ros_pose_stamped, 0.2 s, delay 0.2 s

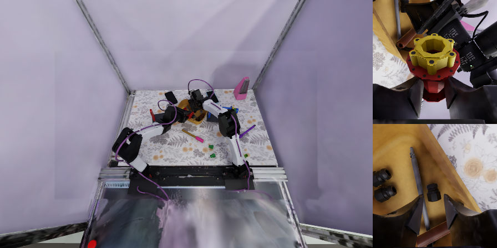R 505 -35 48, 55 25 -80, 44 -90 2, 37. L 375 13 165, 73 -53 -43, 35 -26 90, 34. Camera -174 11 958, 51 2 -86, 1 -100 -2
right_pose: {position: {x: 0.5049, y: -0.0351, z: 0.0483}, orientation: {x: -0.922, y: -0.216, z: -0.314, w: 0.061}}
right_gripper: {position: 0.0365}
left_pose: {position: {x: 0.3746, y: 0.0130, z: 0.1650}, orientation: {x: 0.754, y: 0.385, z: 0.243, w: 0.474}}
left_gripper: {position: 0.0340}

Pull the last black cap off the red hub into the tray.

right_pose: {position: {x: 0.5014, y: -0.0471, z: 0.1318}, orientation: {x: -0.918, y: -0.227, z: -0.318, w: 0.071}}
right_gripper: {position: 0.0451}
left_pose: {position: {x: 0.3746, y: 0.0130, z: 0.1650}, orientation: {x: 0.754, y: 0.385, z: 0.243, w: 0.473}}
left_gripper: {position: 0.0000}
